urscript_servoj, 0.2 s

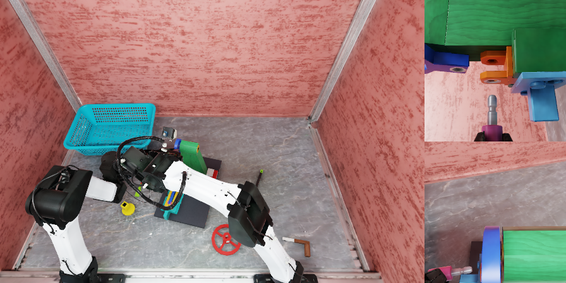R joints 60 125 118 -56 58 59, 366 55 225, 86 -21 -47, -23 -97 0, 10. L joints -9 110 40 71 48 90, 411 110 154, 54 -84 -1, 0 1 -100, 13. Camera -123 -66 882, 63 -1 -78, 0 -100 1
servoj([1.0512, 2.1738, 2.0654, -0.9859, 1.0127, 1.0363]) # right
rq_move(229) # right
servoj([-0.1546, 1.9257, 0.7029, 1.2347, 0.8368, 1.5643]) # left
rq_move(219) # left

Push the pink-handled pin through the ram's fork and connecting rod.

rq_move(255) # right
servoj([-0.1529, 1.9288, 0.7058, 1.2371, 0.8463, 1.5632]) # left
rq_move(255) # left
